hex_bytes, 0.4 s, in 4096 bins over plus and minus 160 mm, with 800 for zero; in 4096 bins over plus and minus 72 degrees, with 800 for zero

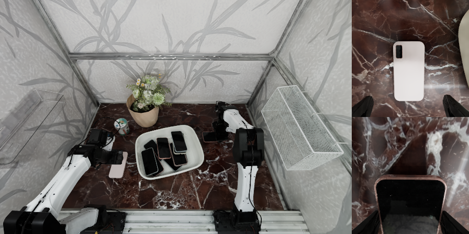R 262 815 500, 5 100 3, 7 3 -100, 72. L -322 733 319, -1 95 33, 100 1 -1, 87. Camera 847, 0 78 62, 100 0 0

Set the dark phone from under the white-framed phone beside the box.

80380C8037F98017FD5D1800800800800800800002
